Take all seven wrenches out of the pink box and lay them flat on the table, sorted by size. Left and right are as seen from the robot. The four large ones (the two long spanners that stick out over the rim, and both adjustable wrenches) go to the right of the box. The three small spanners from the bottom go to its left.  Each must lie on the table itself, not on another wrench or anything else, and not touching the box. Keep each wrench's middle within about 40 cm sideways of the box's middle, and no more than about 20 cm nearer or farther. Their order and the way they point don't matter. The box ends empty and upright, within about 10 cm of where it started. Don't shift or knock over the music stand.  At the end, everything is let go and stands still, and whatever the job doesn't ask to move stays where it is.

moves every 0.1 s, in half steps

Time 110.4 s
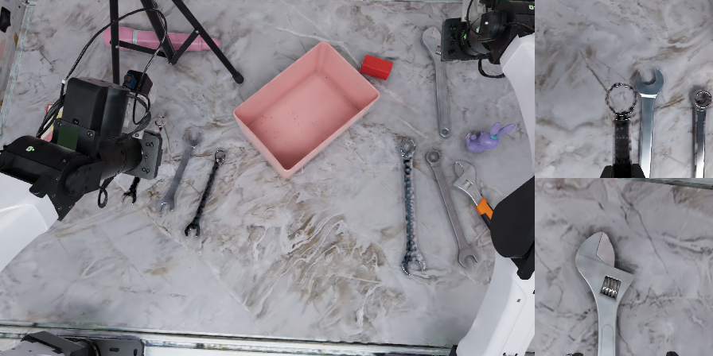C575 R585661358518585549598482495044 L445659307513589544597499474011

L432518500520512497490
L469532516522512497490
L492532531526512496490
L509518546530510494490
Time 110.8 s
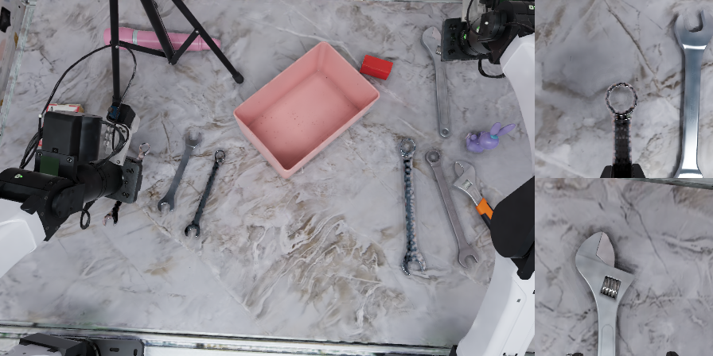C575 R585661358518585549598482495044 L437672301514590540596499471011

L512512553532506494490
L510504555530504494490
L510496553530502496490
L508488554528502496490
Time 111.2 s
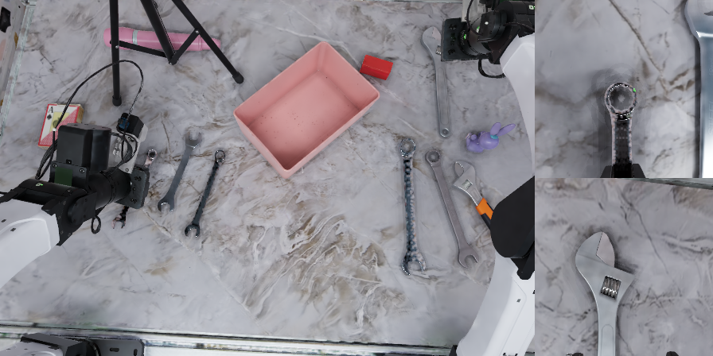C575 R585661358518585549598482495044 L437680301515590542595498470011

L507484552528502496490
L507482550526502496490
L507480546524500496490
L505480544522500497490
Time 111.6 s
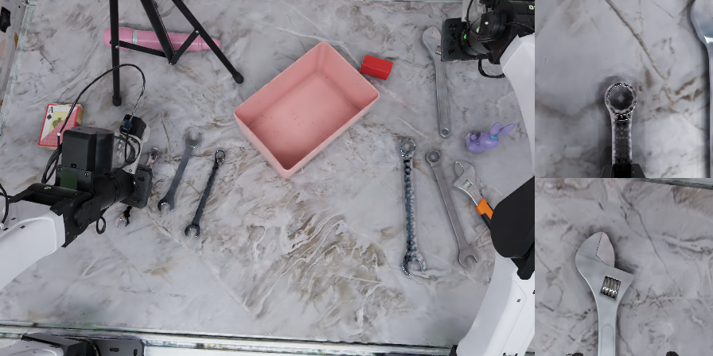C575 R585661358518585549598482495044 L437683303516588545595499469011

L504484538520500497490
L502490534518500497490
L502494530514500499490
L502494526512500499490
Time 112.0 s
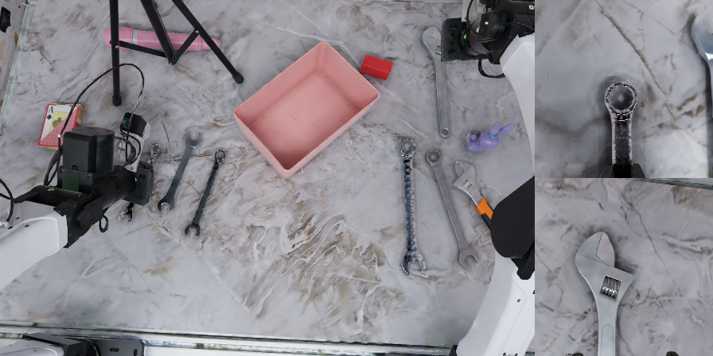C575 R585661358518585549598482495044 L438683305517586549595499469011

L501494520508500499490
L499492516508500499490
L499492512506500502490
L499492512
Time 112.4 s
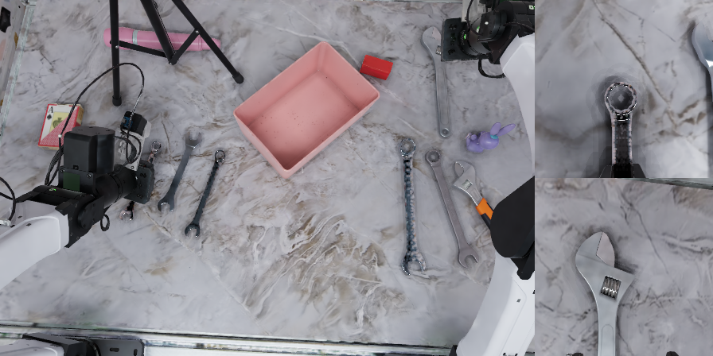C575 R585661358518585549598482495044 L438684306517585550595499469011

L499492512
L499492512
L499492510
L499492510
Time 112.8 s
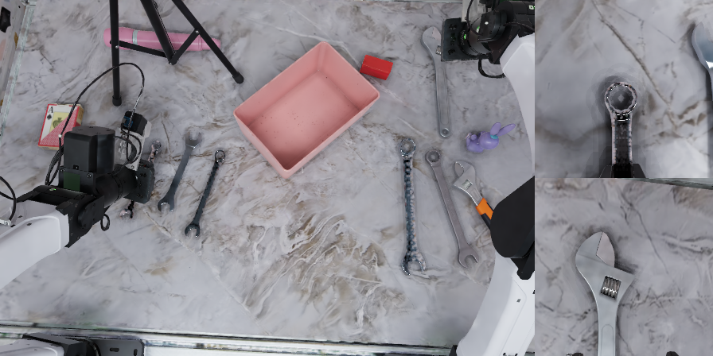C575 R585661358518585549598482495044 L438684306517585550595499469011

L499492510
L501492508
L501492508
L501492508
L501492508
L501492508
L501492508
L501492508
L501492508
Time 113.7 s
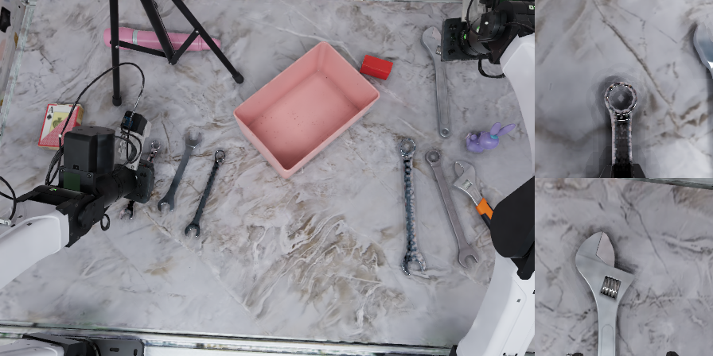C575 R585661358518585549598482495044 L438684307516585551595500469011

L502494506
L502494506
L502496504
L502496504
L502496504
L502496502
L502498502
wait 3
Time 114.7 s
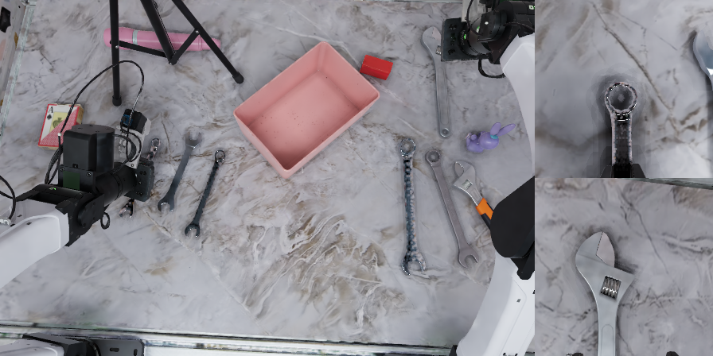C575 R585661358518585549598482495044 L438683307516584551595500469011

hold
L500500500500500498531
L500500500500500500531
L500498498500500500523
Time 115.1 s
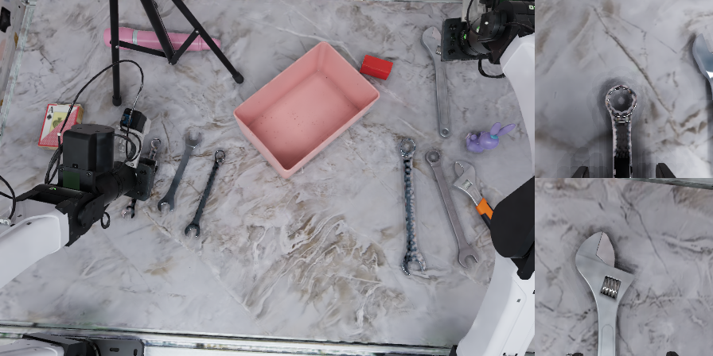C575 R585661358518585549598482495044 L438683308516584552595501469040

hold
L500474498
L500448498
L500406498
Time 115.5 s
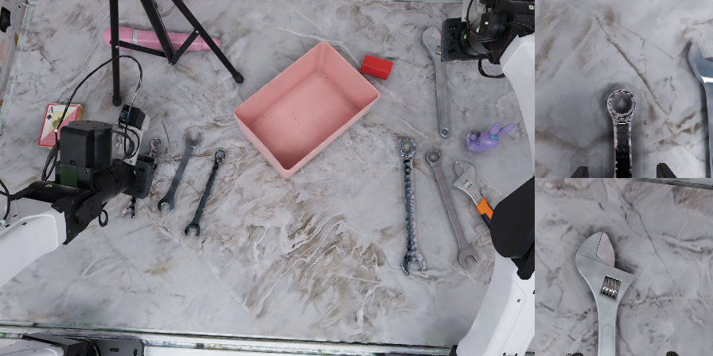C575 R585661358518585549598482495044 L438681308516584552595500469041

L500378496
L497396486
L496430474488500503500
L496484464482502503500
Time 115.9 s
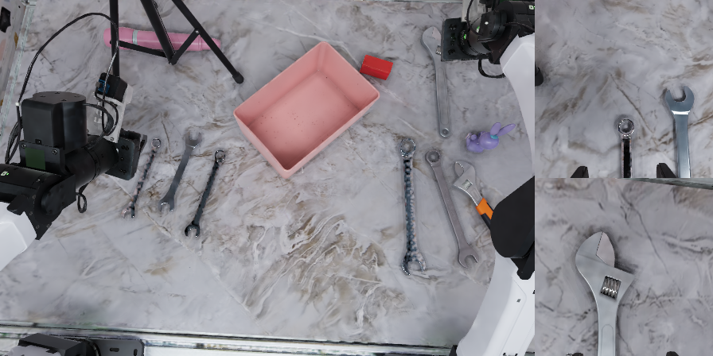C575 R585661358518585549598482495044 L439659312518580557595501469041

L496510464482502503500
L496512472486500503500
L499506482490500501500
L499502486494500500500
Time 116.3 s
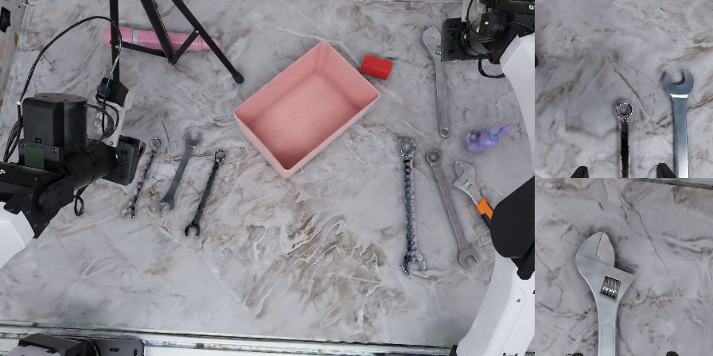C575 R585661358518585549598482495044 L438660309517583553595501469041

L499500490
L500498494
L502496496
L502496498
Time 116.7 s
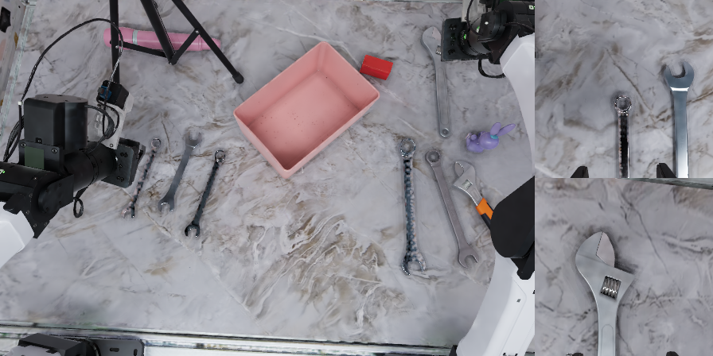C575 R585661358518585549598482495044 L438661308516584551595500469041

L502494500
L500496502
hold
hold
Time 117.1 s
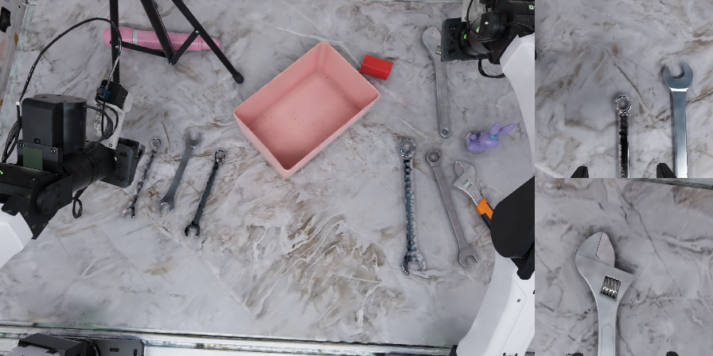C575 R585661358518585549598482495044 L438660308516584551595501469041

hold
hold
hold
hold
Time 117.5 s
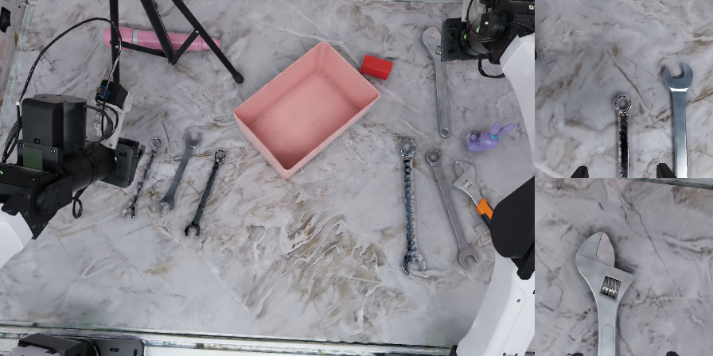C575 R585661358518585549598482495044 L438660308516584551595500469041

hold
hold
hold
hold
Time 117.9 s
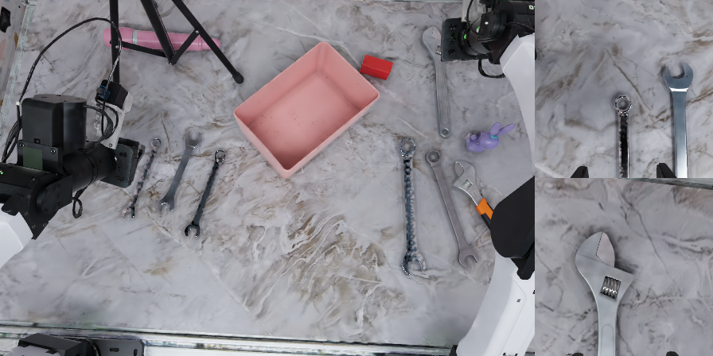C575 R585661358518585549598482495044 L438660308516584551595500469041

hold
hold
hold
hold
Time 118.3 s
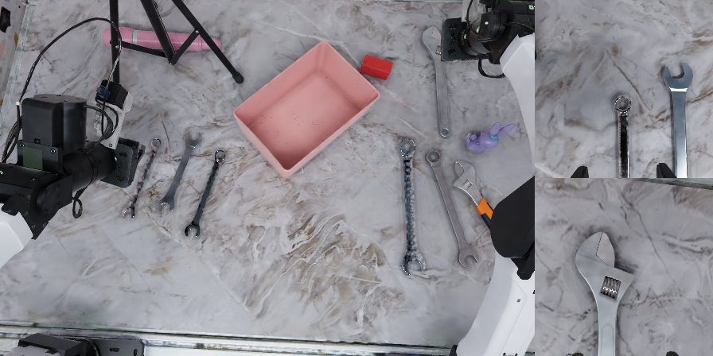C575 R585661358518585549598482495044 L438660308516584551595500469041

done
